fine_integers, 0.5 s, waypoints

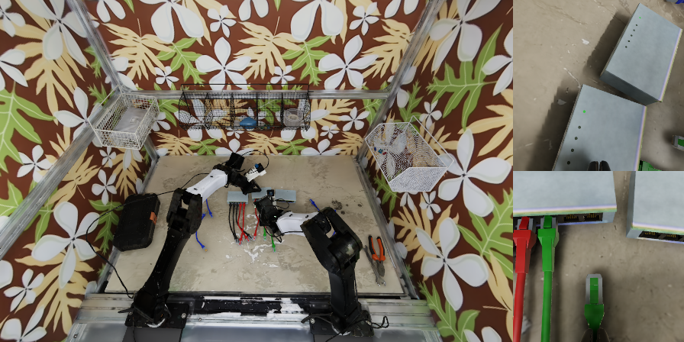R 392 -78 18, 63 2 -78, 6 -100 2, 6. L 508 -22 45, 9 -72 -69, -90 -36 26, 0. Camera -97 -48 886, 65 4 -76, 4 -100 -2
39189,-7830,1844,-29569,-917,-10484,563,50843,-2237,4500,20739,-12492,6416,0

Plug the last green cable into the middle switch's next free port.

41758,-6872,2385,-29335,-947,-10578,0,50926,-2283,4699,20694,-12473,6500,0
